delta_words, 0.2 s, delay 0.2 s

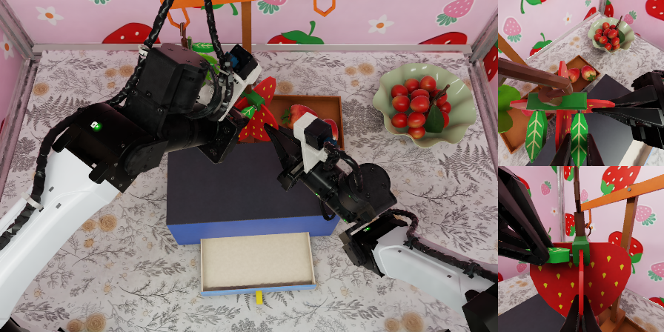R 32 599 351, -70 -12 70, 71 -1 70, 3. L -22 552 343, 54 67 51, 69 -1 -72, 15. Camera 867, -1 90 43, 100 1 0

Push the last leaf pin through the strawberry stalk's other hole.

R left 1 down 1 near 1 tipaway 0 close 3 L right 5 down 1 away 5 tipaway 0 close 15
